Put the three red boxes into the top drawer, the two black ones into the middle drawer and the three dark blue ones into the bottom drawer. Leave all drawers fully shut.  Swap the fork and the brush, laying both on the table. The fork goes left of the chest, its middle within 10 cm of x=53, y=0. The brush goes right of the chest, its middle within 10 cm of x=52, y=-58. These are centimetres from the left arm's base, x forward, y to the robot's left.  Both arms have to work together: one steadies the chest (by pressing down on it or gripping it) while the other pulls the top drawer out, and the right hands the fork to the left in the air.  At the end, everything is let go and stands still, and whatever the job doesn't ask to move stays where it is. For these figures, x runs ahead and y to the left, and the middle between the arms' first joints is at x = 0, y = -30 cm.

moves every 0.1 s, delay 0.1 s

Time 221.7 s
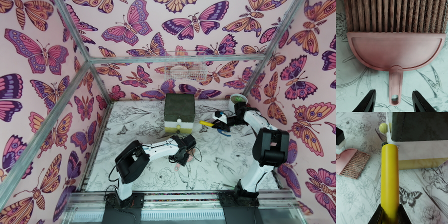C551 R564688371423562515515495599020 L514710328511599506586494450048

R469496468500495504490 L483465496507509494500
R468499470499497504490 L482478493507512494500
R469502470497498504490 L482485493507512495500
R467502469496498504490 L484479497509513492500
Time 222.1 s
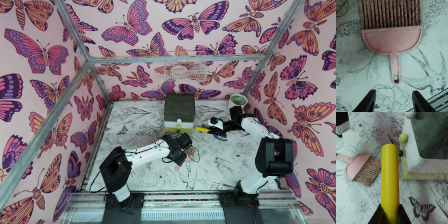C551 R555686361422561512508490599020 L508701324517598511580492441048

R468501471495499504490 L486474500510513489500
R467502470494499503490 L485472501511513488500
R467502469494498503490 L485472499511514489506
R467503469493498502490 L485473498511515489506
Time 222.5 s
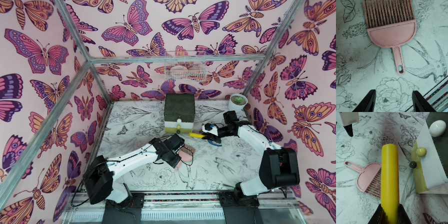C551 R545685351420559510504489599020 L503694323529594518572491431051

R468504470493498501490 L485474496511515490500
R467504470492497501490 L484477494510515490500
R467503471492496501490 L485478492509515491500
R467503471492495501490 L484480491508515492500
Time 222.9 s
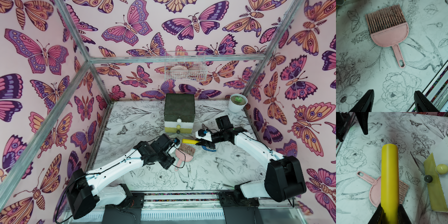C551 R534684341418558503498491600020 L497686321540589522561492421053

R477504479493497500490 L489486493505512494500
R475503481493496499490 L488484491506513494500
R471502482494494498490 L487482489506515493500
R468502481494492498490 L486480489507515492500
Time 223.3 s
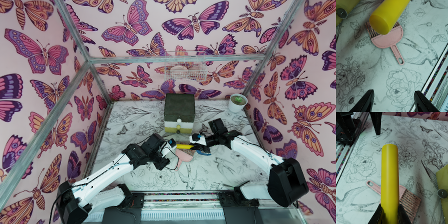C551 R525683334418557496490494599020 L493681319548584523552494415053

R469501483495491498490 L489480490507514492500
R473501489495493498490 L493485491506513493500
R477503490495494498490 L495490493505512494500
R480504491495495498490 L497491494504510494500
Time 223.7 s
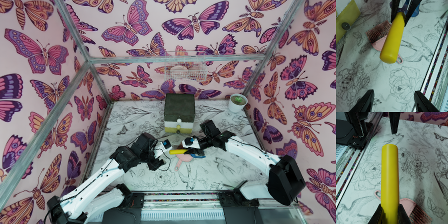C551 R516682328419557487480494598020 L490675318557579524542497409053

R483504493496496498490 L498492495503509495500
R485504495496497498490 L499492495503508495500
R487504496496498498490 L499493496502506495500
R488505497496498498490 L499492497503505495500
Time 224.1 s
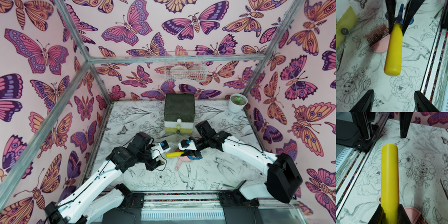C551 R512681325420557483475495597020 L489674317560577522537498407053

R490505498496498498490 L500493497502505496500
R491506498496498498490 L499492498504506494500
R492506497496498498490 L499491499506508492500
R493506497496498497490 L499491499506508492500
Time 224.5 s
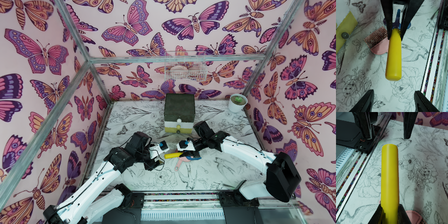C551 R511681324420557481473495596020 L487673317564574522533499406053

R494506498496499497490 L502492498505507493500
R495507499496500497490 L504493499504506494500
R497508499496500497490 L504494499503504495500
R497508499496500497490 L503494501503503496500
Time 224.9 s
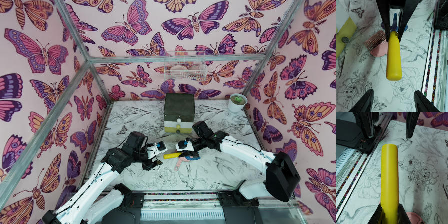C551 R510681323421558481473495596020 L487672316567572520529500404053

R497508499496500497490 L503494501502502496500
R497506500496500498490 L502495501502501497500
R498504500497500499490 L502497501
hold
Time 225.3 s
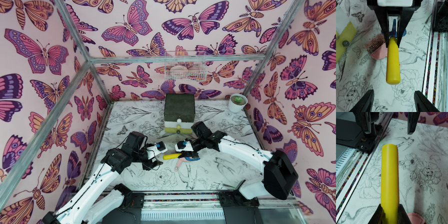C551 R509683323422559479473498596020 L488670316569569521528501404053

hold
hold
hold
L508503509501499499500
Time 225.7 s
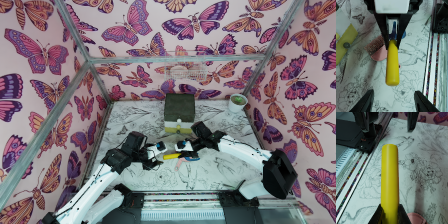C551 R509683323422559479473498596020 L488670317570569521527502404053

L516504517503497498500
L516504517503497498500
L517508514502497499500
L515511510501497500500
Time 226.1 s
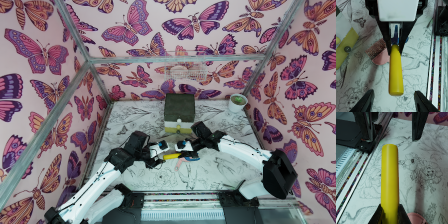C551 R509683323422559479473498596020 L492672320571567522527502404053

L514511507
L510508507500497500500
L506507506500497501500
L503507503499497502500
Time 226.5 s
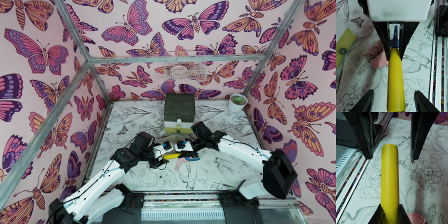C551 R509683323422559479473498596020 L496675320571567522527502404053

L503509500498498503500
L502510499498498503500
L500509500498498503460
L499507500498498503460
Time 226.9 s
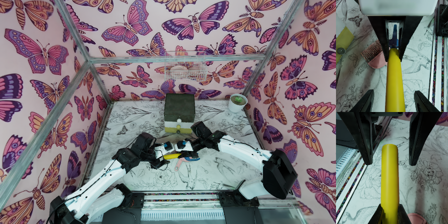C551 R509683323422558478473499596020 L496677319571568520527501404036

L499505501499498503465
L499504501499498503479
L498502501500498502479
L496500501500498501479
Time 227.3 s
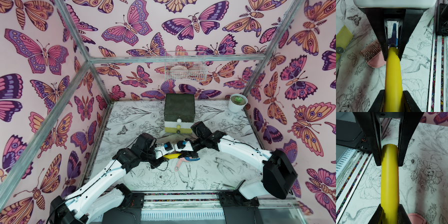C551 R509683323422558478473499596020 L496677319571568520527501404022

L496500501
L497500500
L498500499
L498500499
L497500500
L497500500
L497500500
L497500500
L498500500
L498501500
hold
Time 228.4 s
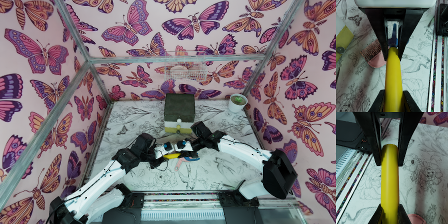C551 R509683323421558478472498596020 L496677319571568521527501404022

L498501501
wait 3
R501501499500500499534
R501501499499500499534 L500501500
R503503495498499497528
R504504493497499497500 L505496502
R516496491496498496500 L506494503503502497490
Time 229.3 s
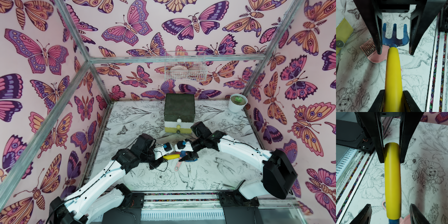C551 R510684322423559477472501596053 L494679319567571521529500404022

R527487491496498497500 L506494503503502497490
R523485492497498498500 L506494503503502497490
R524475502501501501500 L506495500502503498490
R523469509503503504500 L505497497501504499490
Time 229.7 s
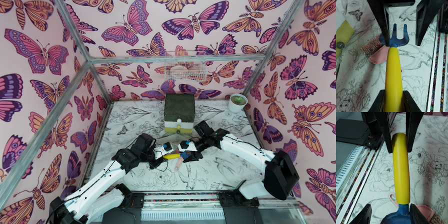C551 R516681321425561473472507596053 L495678320568570522529501404022

R522468513504505505500 L504499494500504499490
R514478513503512503500 L493501495501504499490
R505490507501517501500 L482504496501504499490
R502497503497519499500 L470506503502501498490
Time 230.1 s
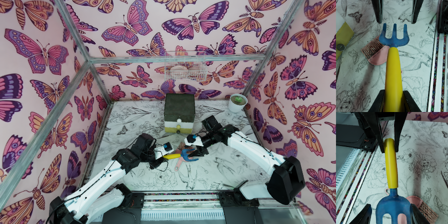C551 R521674326420558483481504598053 L494677320570568522528502404022

R502503503495521497500 L462509508502498498490
R502503505495520497500 L462511509502497498490
R502503506497517497500 L475509502
R503502506497517497500 L476510501501499498490
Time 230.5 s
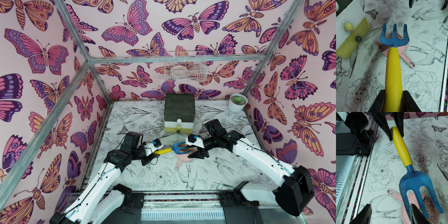C551 R522675324420559492498511599053 L480679327568566533539506408022

R503501506497518497500 L473512503501495497490
R504502505496519496500 L467514507501491496490
R505502505494523496500 L467514511502486496490
R505502505493526495500 L471511514504484496490
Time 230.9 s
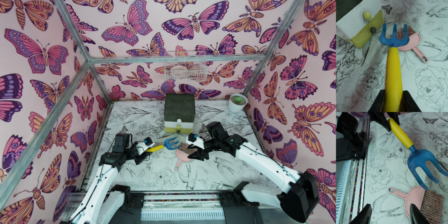C551 R523675324421561500513517598053 L470682331564564543551507414022

R506504505494524495500 L479507514506485496490
R505503505496522496500 L483502514506486496490
R506503508496520496500 L485500515506486496490
R506503508496520497500 L484501517506485496490
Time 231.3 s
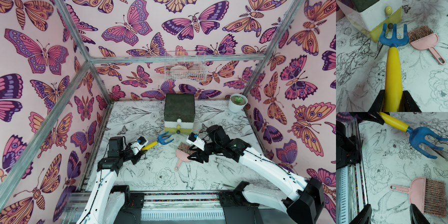C551 R524676323425566508531524592053 L464684335558559556563511423022

R507502508495523496500 L480505520505481496490
R508502506494526495500 L476507523505477496490
R509499506494529495500 L471508530505474495490
R510496507494531495500 L468508536506472494490
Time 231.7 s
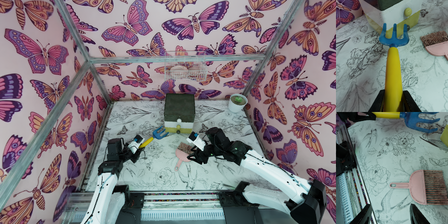C551 R525676322430570516548529583053 L458686341549554568577511437022

R510495509497525497500 L475503530506478496490
R509496511497524496500 L477502534507479495490
R508496512497525496500 L478501539509479495490
R505495510498521497500 L481500534509482496490
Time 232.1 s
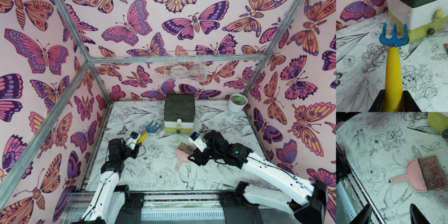C551 R527678322439576524565532569053 L452689350536550579589509454022

R505496510498521497500 L479499537510482496490
R506497510498522496500 L478498539510481496490
R506496509498522496500 L478497542511481496490
R506495509499522497500 L479497544510482495490
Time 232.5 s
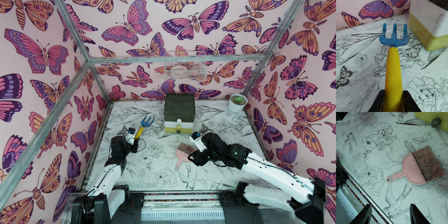C551 R528678321446580527576532556053 L446694360524548585595506470022

R508495510499523497500 L480493546511483496490
R508496509499523496500 L480488549512483496490
R508495509498524496500 L481488551513484497490
R508495508498525496500 L481492550513484497490
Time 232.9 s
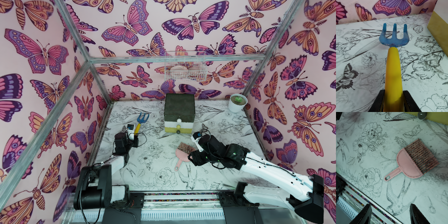C551 R529678321455584531586532540053 L441700372513546588599503484022

R509495509499523496500 L484496540511486497490
R510495508499523496500 L486505533508487497490
R510495508500522496500 L489508527507489498490
R510496507500521496500 L490510525507491499490
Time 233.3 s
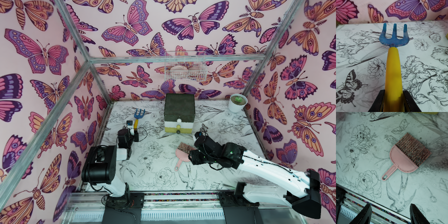C551 R530678321464588533593530522053 L437706382504543590600500496022

R509496507501517496500 L492508519506492499490
R511496507500521495500 L494504511503495500490
R512496506499523494500 L497500506501496500490
R510495506501520495500 L498497504
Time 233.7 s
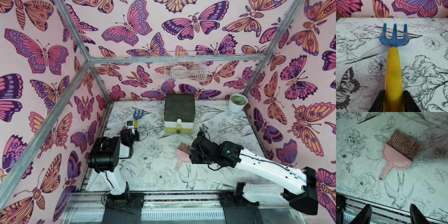C551 R532678320473591532596526505053 L436711384500544590600499500022

R511496505500522494500 L499498504
R512495505500524494500 L499499503
R511494505499527493500 L499499503
R512495505498529493500 L499499503
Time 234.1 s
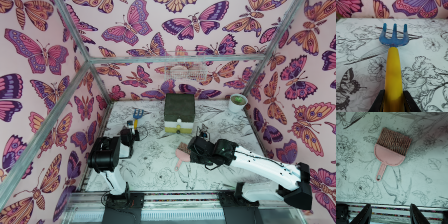C551 R533678319484594530597521485053 L436711384500544590600499500022

R512495504498530493500 L499499503
R511494504499530494500 L499499503
R508494506500525495500 L499499502
R505494508502521497500
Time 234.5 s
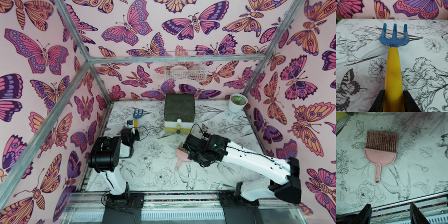C551 R533677319495597526590515460053 L436711385499543590600500502022

R503495509503518498500
R502496509503515498500
R503496509504511498500
R505497508505507497500
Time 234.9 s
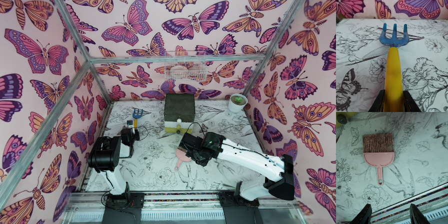C551 R531676320497597524584515448053 L435711385498543590600500502022

R506497507505505497500
R506497507505503497500
R506497507505503497500
R505497508505502497500
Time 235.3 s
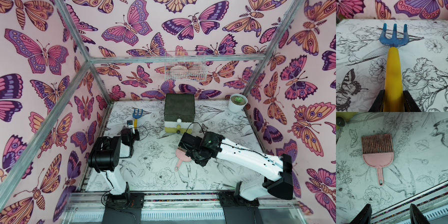C551 R532676319498597524583515446053 L435711385498543590600500502022

R505497507505502497500
R504498506504501498500
R503499504503501498500
R501500502
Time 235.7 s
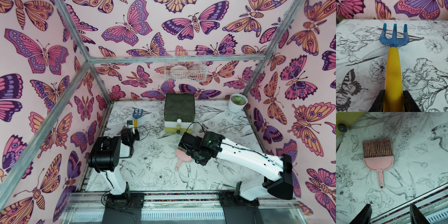C551 R533675321501596528582516445053 L435711385498543590600500502022

hold
hold
hold
hold
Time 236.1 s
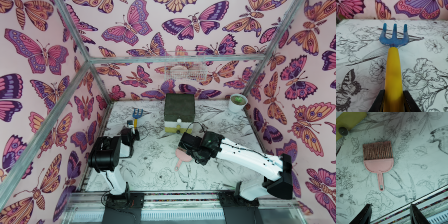C551 R533676322502596529582515445053 L435711385498543590600500502022

R490511502499498500500 L500506498
R481523505499496500500 L500512496
R479526506499496500500 L500514495
R476532505498496499500 L500517494
R474535505498496499500 L500517493
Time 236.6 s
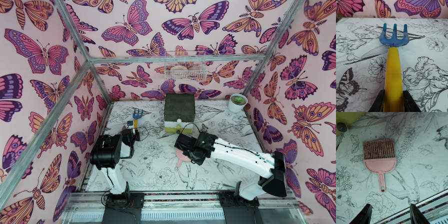C551 R528682323503596528583513446053 L435713386498543590600500502022

R473539504497496498500 L500519492498500500490
R470541505497495497500 L500517492
R470540505497495497500 L500513493
R469536505497495498500 L500511493
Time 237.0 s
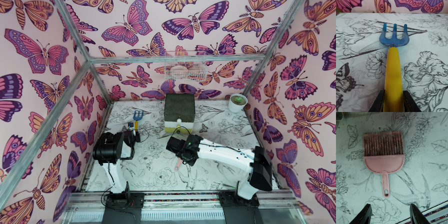C551 R521694325508596525585507448053 L435718385498543590600500502022

R471535505497495500500 L500510493498500500490
R474536505498495501500 L500508492
R481534503498496501500 L500507492
R489523499497497500500 L500507492497500500527
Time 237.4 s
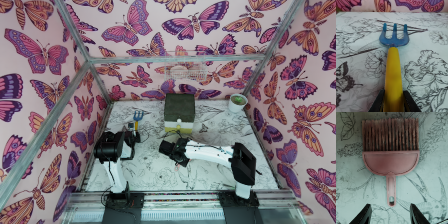C551 R514706327510597524586504450053 L435718385498543590600500502022

R498513495497497499500 L500507492497500500527
R502506494497498499500 L500509494496500500523
R502505495497498499500 L500511495494500500500
R502505495497498499500 L500504492490500500500
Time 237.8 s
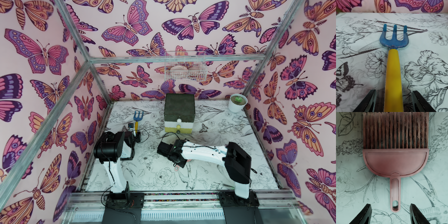C551 R513708327510597524587503450053 L435718385498542591600500502047

R502505495497498499500 L500498488487500500500
R502505495497498499500 L500480486489500500500
R502505495497498499500 L500466485493500500500
R502505495497498499500 L500469484494500500500
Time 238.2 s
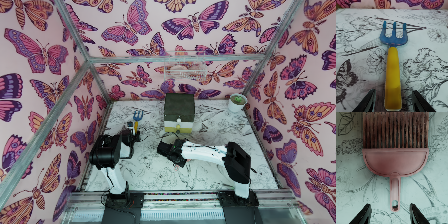C551 R513708327510597524587503451053 L436711383498547588600500502047

R503504496 L501477483495501500500
R503504497 L501487482495500500500
R502503498 L500494484496500500500
L500495485497500500500
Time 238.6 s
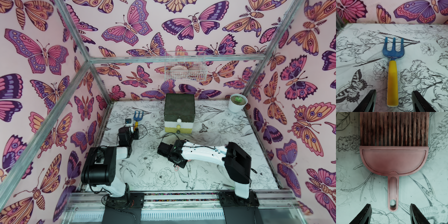C551 R513709326510597522588501452053 L436701381498544590600500502047

L500496486
L500495488498500500500
L500495489
L500498490498500501500
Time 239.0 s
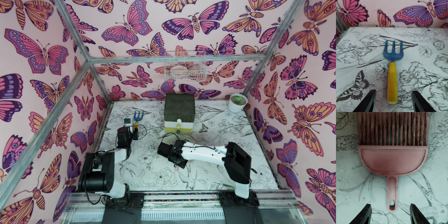C551 R513709326510597521588501452053 L436697379498542591600500502047

L500499490
L500499490498500500500
L500498490
L500501491
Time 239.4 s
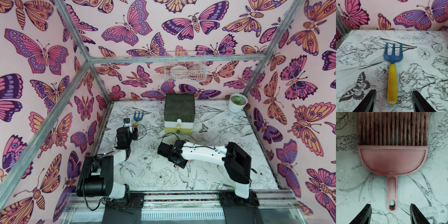C551 R513709326510597521588501452053 L436694378498541591600500502047

L500503492
L500505493497500500500
L500506493497500500500
L500505493
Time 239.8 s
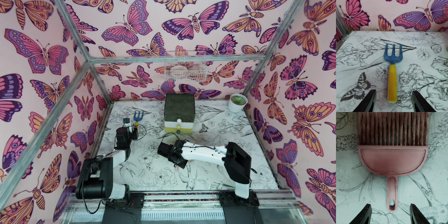C551 R513709326510597522588501452053 L436694378498541591600500502047

L500505494
L500503495
L500503497
L500503498
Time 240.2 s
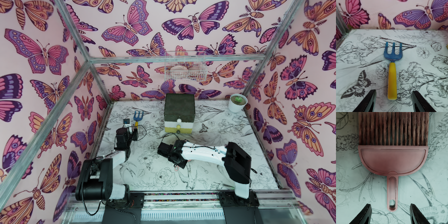C551 R513709326510597522588501452053 L436694377498542591600500502047

L500502499
hold
hold
hold
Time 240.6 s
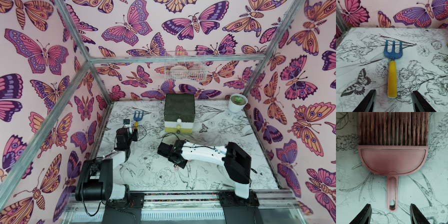C551 R513709326510597522588501452053 L436695376498543590600500502047

hold
R495509502501502503500
R491519504503503505500
R493530503502503504500
R495534501501503503500
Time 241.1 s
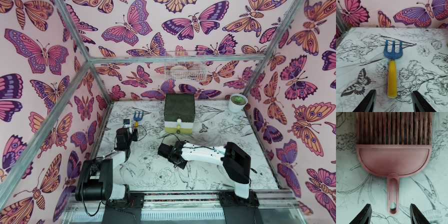C551 R513714326510597522587502451053 L436695376498543590600500502048

R498526500501502501500
R500517500500501500500
R499506501501501500460
R499501500501501500460
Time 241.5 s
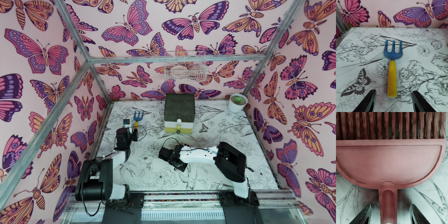C551 R514722325511597521587501450036 L436695376498543590600500502048

R500500500501501500464
R500499500500500500479
R499498501501499500479
R498498501501499500479
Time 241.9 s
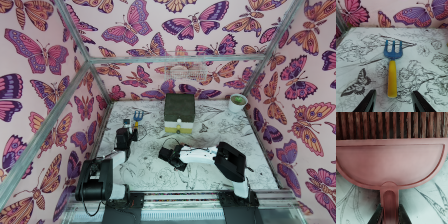C551 R514722325511597521587501450021 L436695376498543590600500502048

R501498499500499499490
R505498498499499497490
R505479497
R505461495
R515451502500498500490
R523445510502497503490
R535455517504497505490
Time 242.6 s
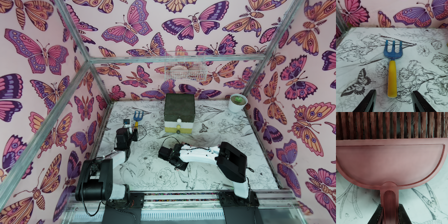C551 R516714324513597520588498452021 L436695376498543590600500502048

R543471522504496505490
R539486519503496503490
R534492518503495503490
R530490519504494504490
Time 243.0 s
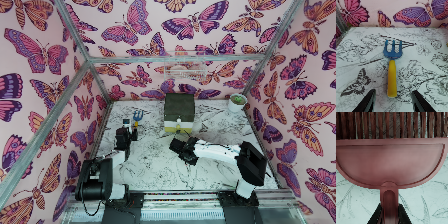C551 R531710330512597521587499452021 L436695376498543590600500502048

R532488519504494504490
R533486524504494504490
R531487527504493504490
R530489528504492503490
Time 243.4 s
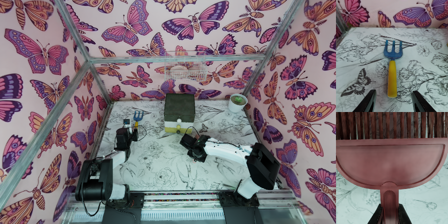C551 R544709335512597521589499453021 L436695376498543590600500502048

R527489532504491503490
R523487536504490503490
R520486541505489504490
R511486532505491504490
